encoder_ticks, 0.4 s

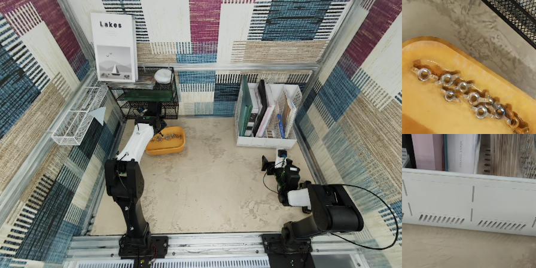R joints -2 86 13 60 -1 -2, 368 -316 98, 97 -2 -26, -1 -100 4, 89. L joints -6 110 101 -43 -15 -43, 510 293 187, 59 20 -78, 59 -77 25, 22. Camera -104 64 904, 62 -1 -79, -2 -100 0
2020,3031,2199,2726,2033,2020,89,1974,3298,3194,1555,1875,1556,22

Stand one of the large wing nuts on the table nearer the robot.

2020,3031,2199,2726,2033,2020,89,2018,3446,3384,1435,1841,1343,22
